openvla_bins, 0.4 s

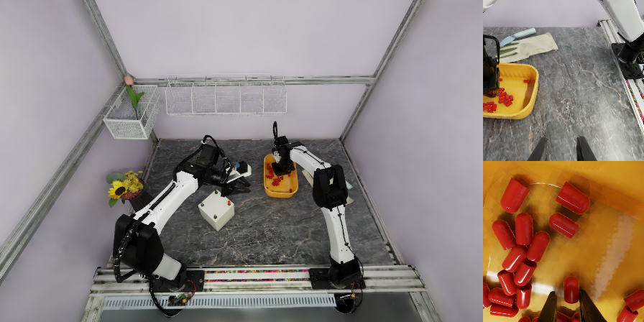R 202 69 1051, -5 50 87, 96 -22 19, 21. L 19 100 745, 87 33 36, -3 77 -64, 22. Camera 877, 0 -63 -78

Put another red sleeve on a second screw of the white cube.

128 128 129 128 128 128 59 128 128 128 128 128 128 61
